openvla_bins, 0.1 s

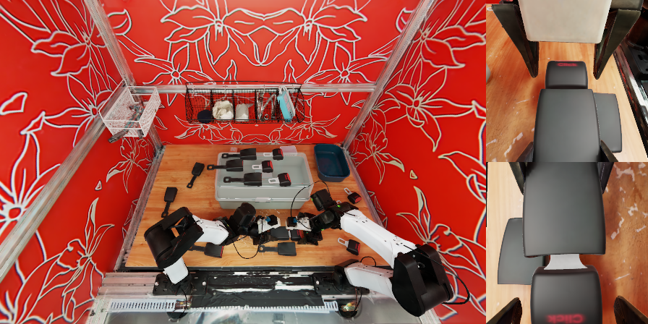R 232 296 818, -47 57 68, 0 -77 64, 73. L 131 294 811, 90 28 35, 2 75 -66, 49. Camera 887, 0 -65 -76

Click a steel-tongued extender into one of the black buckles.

130 125 125 128 128 128 192 128 128 128 128 128 128 14
